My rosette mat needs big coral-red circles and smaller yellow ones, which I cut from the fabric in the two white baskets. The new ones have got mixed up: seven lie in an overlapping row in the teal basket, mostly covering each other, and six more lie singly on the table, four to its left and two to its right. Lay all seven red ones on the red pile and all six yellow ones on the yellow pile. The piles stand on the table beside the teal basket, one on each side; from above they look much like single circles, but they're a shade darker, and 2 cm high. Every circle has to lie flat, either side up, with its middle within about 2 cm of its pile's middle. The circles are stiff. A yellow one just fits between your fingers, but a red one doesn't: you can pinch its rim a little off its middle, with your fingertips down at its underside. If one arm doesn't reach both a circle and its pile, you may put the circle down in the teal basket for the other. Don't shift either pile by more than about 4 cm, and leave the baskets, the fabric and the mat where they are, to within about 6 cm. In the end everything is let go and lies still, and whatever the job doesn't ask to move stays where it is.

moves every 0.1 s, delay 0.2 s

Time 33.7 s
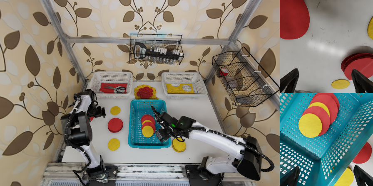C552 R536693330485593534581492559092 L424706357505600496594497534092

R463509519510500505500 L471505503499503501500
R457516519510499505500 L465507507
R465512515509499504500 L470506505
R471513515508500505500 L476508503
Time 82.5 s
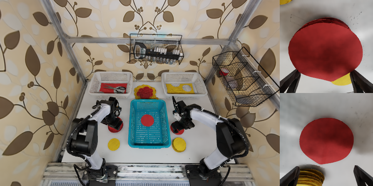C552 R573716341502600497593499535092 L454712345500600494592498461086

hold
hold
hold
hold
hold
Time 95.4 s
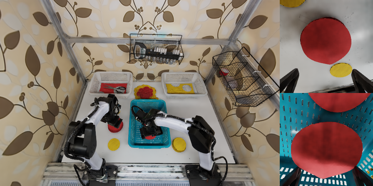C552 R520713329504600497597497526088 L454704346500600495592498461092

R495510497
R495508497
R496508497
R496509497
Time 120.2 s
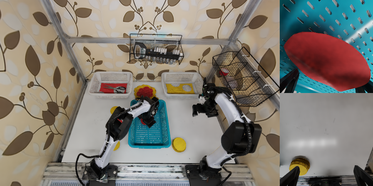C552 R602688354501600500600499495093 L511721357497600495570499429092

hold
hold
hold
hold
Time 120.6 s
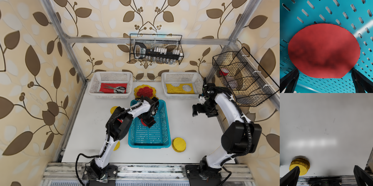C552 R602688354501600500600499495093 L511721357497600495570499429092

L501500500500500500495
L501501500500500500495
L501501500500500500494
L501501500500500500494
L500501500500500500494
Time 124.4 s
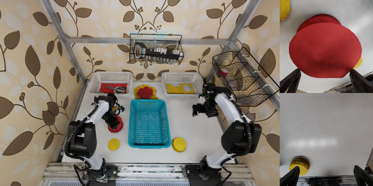C552 R602688354501600500600499495093 L453703345498600493573497431086

L498508503
L498506504
L498506503
L498505503
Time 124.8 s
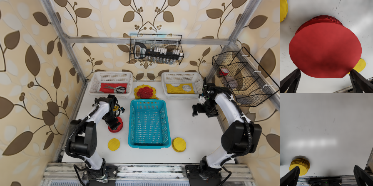C552 R602688354501600500600499495093 L452707346497600493572497431086

L499504503
L499504503
L498502503
L498502502
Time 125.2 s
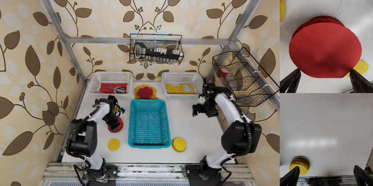C552 R602688354501600500600499495093 L452709346498600494572498431086

L498500502
L499499501
L499498501
L498498501
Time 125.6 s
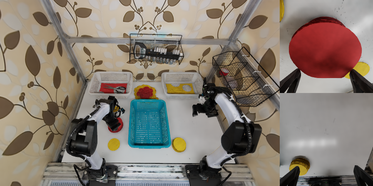C552 R602688354501600500600499495093 L452710346498600494572498431086

L498498501
L499498501
L499498500
L499498500
L499497501
L500497501
L500497501
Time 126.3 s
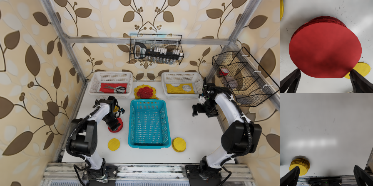C552 R602688354501600500600499495093 L452711346497600494572498431086

L500497501
L500497501
L500497501
hold
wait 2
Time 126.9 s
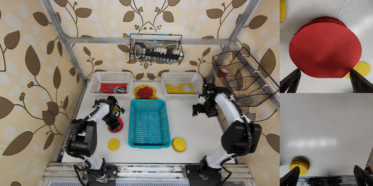C552 R602688354501600500600499495093 L452710346498600495572499431085

hold
L500500500500500500514
L500499500500500500508
L500498500500500500505
L500498500
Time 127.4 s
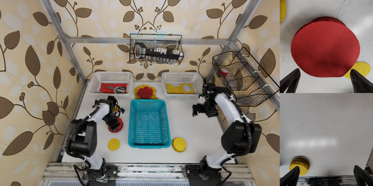C552 R602688354501600500600499495093 L452710346498600495572499431090

L500493500
L500489500
L500476501
L501465502
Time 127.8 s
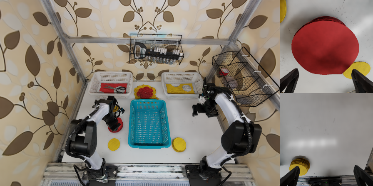C552 R602688354501600500600499495093 L452710346498600495572498431092

L504472487503499497500
L508485469505499494500
L511499453505499492500
L511504465503499493500
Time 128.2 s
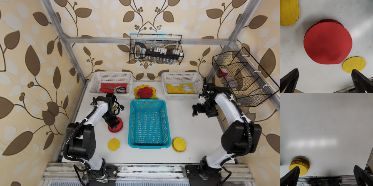C552 R602688354501600500600499495093 L452701346498600500572501431092

L514507473505498491500
L517510474508498489500
L518513465510498488500
L516507475508498489500
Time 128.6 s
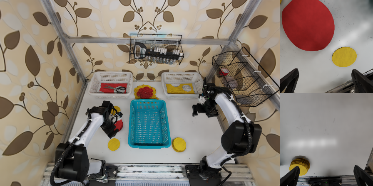C552 R602688354501600500600499495093 L452701334503600504573501431092

L515510485508498490500
L514515491506498491500
L513520487505499492500
L513515490505499492500
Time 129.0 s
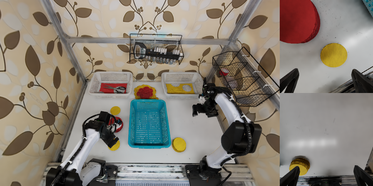C552 R602688354501600500600499495093 L455704322512598514574501432092

L512511495505499492500
L511509497504499493500
L510508498503500494500
L509508500502500495500
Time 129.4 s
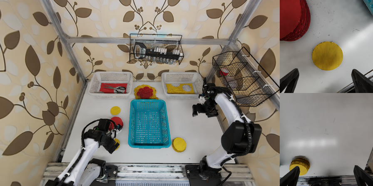C552 R602688354501600500600499495093 L456709318516597518574500433092

L508508502501500496500
L507509503500500497500
L507510503500500497500
L507508503500500497500
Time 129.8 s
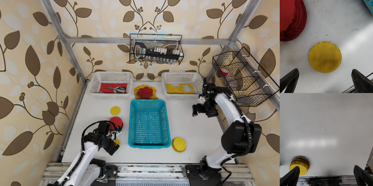C552 R602688354501600500600499495093 L457712317518596520574500433092

L506506503500500497500
L506503503
L506502502
L506502501
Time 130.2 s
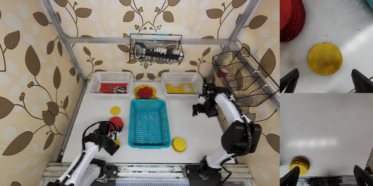C552 R602688354501600500600499495093 L457713317518596521574500433092

L506503501
L505502501
L504502500
L502500500
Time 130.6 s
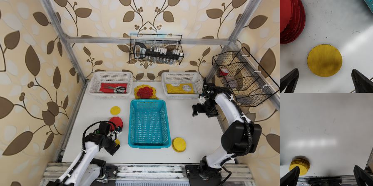C552 R602688354501600500600499495093 L458714317519596521574499433092

hold
hold
hold
L499506502
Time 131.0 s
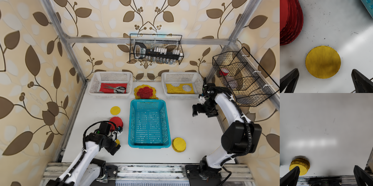C552 R602688354501600500600499495093 L459714317521596520574498433092

L498511504
L497514504
L498510506
L498508506
L499506506
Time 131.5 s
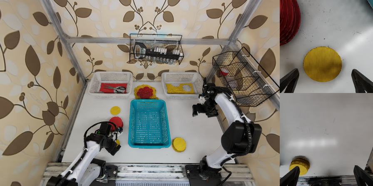C552 R602688354501600500600499495093 L459717317521596519575497433092

L499506504
L499507503
L499507503
L499506502
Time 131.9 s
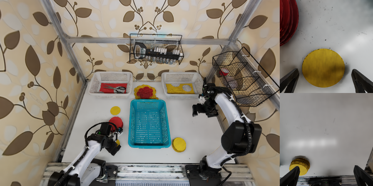C552 R602688354501600500600499495093 L459720318521596519575497433092

L498504502
L498502502
L498501502
L499501501
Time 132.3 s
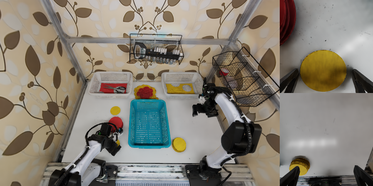C552 R602688354501600500600499495093 L459722318521596520575497433092

hold
hold
hold
hold
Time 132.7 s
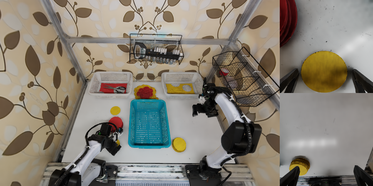C552 R602688354501600500600499495093 L459722318521596520574498433092

L499500500500500500495
L499500500500500500495
L499500500500500500494
L500500499499500500494
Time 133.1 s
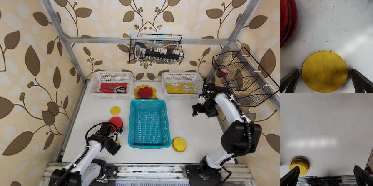C552 R602688354501600500600499495093 L458722319521596521574498433089

L500500499499500500494
L500500499499500500494
L500500499499500500494
L500500499499500500494
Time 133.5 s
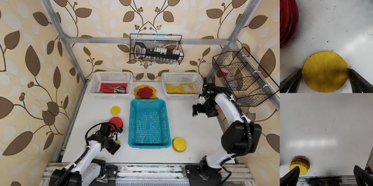C552 R602688354501600500600499495093 L458722319521596521574498433081

L500500499499500500495
L500493499500500500507
L500486499
L502463499500502500500
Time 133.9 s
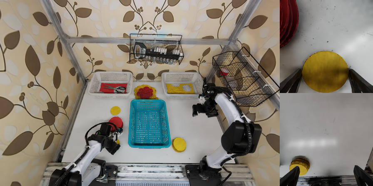C552 R602688354501600500600499495093 L458722319521596521574498433081

L504439502501505499500
L513424504503507498500
L520425497501509498500
L533438488497511499500
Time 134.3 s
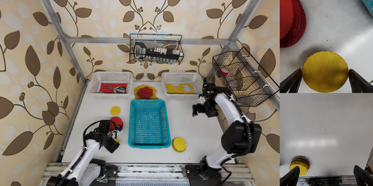C552 R602688354501600500600499495093 L459710320522595522573499432081

L541445486496510499500
L542459489496507500500
L537470493498502501500
L533479497499500502500
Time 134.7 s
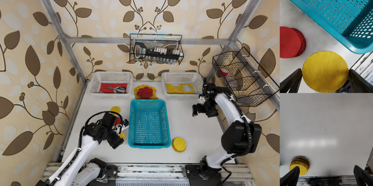C552 R602688354501600500600499495093 L471689319528594519560498420081

L523483501
L527483505503498500500
L532484506504500500500
L539483506504502499500
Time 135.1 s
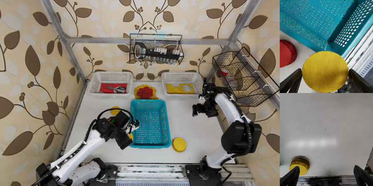C552 R602688354501600500600499495093 L482684316528595513554496416081

L533485507504501498500
L534486509505500498500
L538486509505501498500
L546486510506503497500
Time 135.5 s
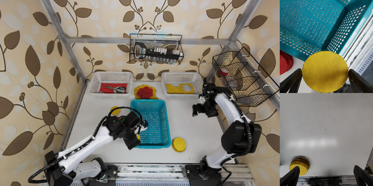C552 R602688354501600500600499495093 L493682315527596510549495413081

L538487509506502497500
L538489509506502496500
L541488509505503497500
L548489509505504497500
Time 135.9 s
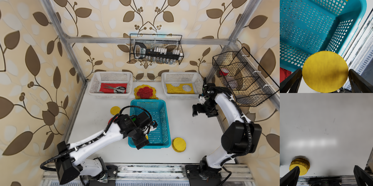C552 R602688354501600500600499495093 L505681315527596508544495410081

L540490508505503497500
L539492507505503496500
L541492507505504497500
L549492508505505497500
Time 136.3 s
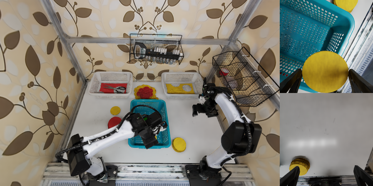C552 R602688354501600500600499495093 L517681315527596507538496408081

L541493507504504497500
L540494505504504497500
L541495505504505497500
L548495505504506497500
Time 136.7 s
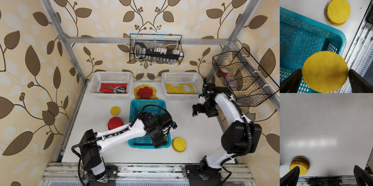C552 R602688354501600500600499495093 L529682316528596506533497406081

L538497503503505498500
L537500501503506499500
L538501501502506499500
L545502502502507499500
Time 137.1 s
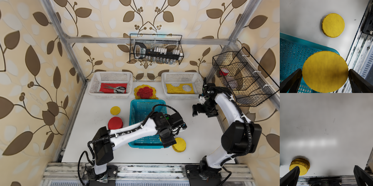C552 R602688354501600500600499495093 L541683317529595506528497404081

L536503501502506500500
L533507499501506500500
L533510499501506501500
L540512500501507500500
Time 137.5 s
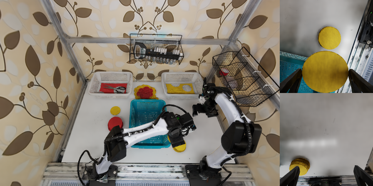C552 R602688354501600500600499495093 L554685318529595505522498403081

L532511499501506500500
L523521497501505501500
L517527498501505501500
L517524500501505500500
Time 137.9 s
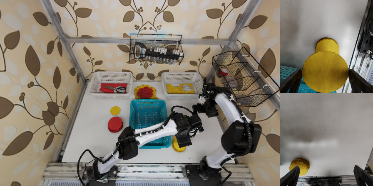C552 R602688354501600500600499495093 L564690318529596503517498401081

L514528501501505499500
L509527501501505498500
L507519500502504497500
L507515500502503497500
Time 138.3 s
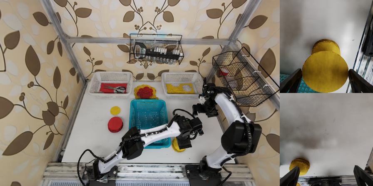C552 R602688354501600500600499495093 L566699318526597500513497401081

L510507501503503495500
L510504502503502495500
L508505500502502496500
L508502501502502495500
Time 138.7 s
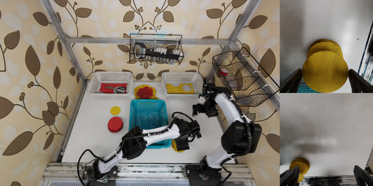C552 R602688354501600500600499495093 L566707317524597499510497401081

L508501501502501496500
L507501501502501496500
L508499501502501496500
L506501501502501497500
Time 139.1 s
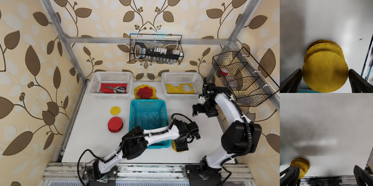C552 R602688354501600500600499495093 L566710317525597499509496400081

L505500501502500497500
L505500501502500497500
L505499501502500497500
L506496501502500497500
